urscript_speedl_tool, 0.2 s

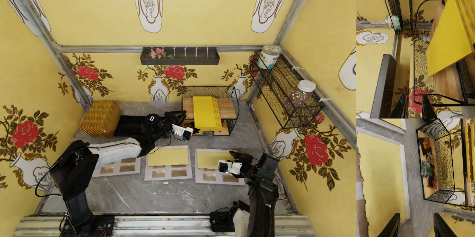R 245 679 324, -33 54 78, 13 -79 60, 43. L 23 551 482, 74 3 68, -1 100 -3, 19. Camera 799, 0 77 64, 100 1 0

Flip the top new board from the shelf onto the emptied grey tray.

speedl(in_tool([0.000, 0.000, 0.000, 0.00, 0.00, 0.00]), a=5) # right
rq_move(126) # right
speedl(in_tool([-0.002, 0.001, -0.002, -0.01, 0.00, 0.02]), a=5) # left
rq_move(196) # left
